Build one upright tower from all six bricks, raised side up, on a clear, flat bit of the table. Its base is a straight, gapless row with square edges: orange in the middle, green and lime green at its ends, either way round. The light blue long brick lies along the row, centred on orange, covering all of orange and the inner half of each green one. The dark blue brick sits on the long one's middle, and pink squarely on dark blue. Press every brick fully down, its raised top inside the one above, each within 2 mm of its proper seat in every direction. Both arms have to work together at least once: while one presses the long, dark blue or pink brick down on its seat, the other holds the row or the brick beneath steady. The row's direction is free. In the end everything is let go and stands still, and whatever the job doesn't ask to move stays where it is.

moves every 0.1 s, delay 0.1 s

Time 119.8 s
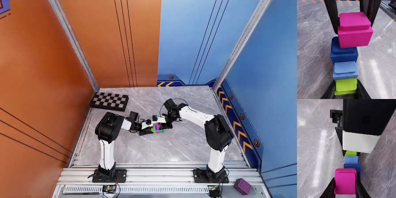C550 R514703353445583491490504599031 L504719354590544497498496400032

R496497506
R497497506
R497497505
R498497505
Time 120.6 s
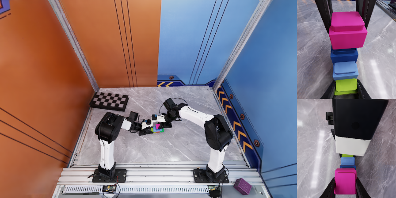C550 R513703354445583493491502600031 L504719354590544497498496400032

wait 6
R500501500
R500502499
R500504499499500499490
R500506499498500499490
R500508498497500498490
R500509498497500498490
R500507499
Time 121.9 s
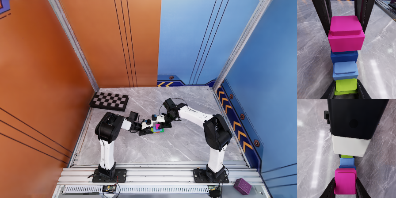C550 R513704354445583492491503600031 L504719354590544497498496400032

R500508499
R500508499
R501508499498500498490
R501509499497500498490
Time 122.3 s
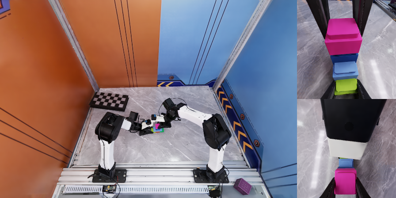C550 R513704355445583492490503599031 L504719354590544497498496400032

R502510499497500498490
R503512497497500497490
R505515495497500496490
R506515495496500496490
